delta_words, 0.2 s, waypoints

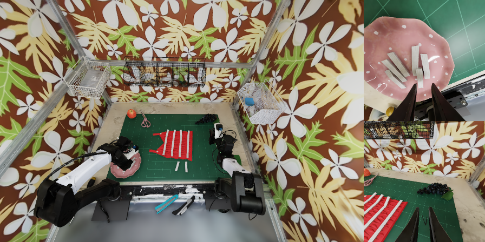R 214 724 468, -25 21 94, 97 0 26, 20. L -322 822 261, 0 100 3, 84 2 -54, 25. Camera 880, 2 80 60, 100 -2 0

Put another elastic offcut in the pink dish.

R right 0 tipaway 0 close 1 L right 37 up 25 near 1 ccw 4 open 1
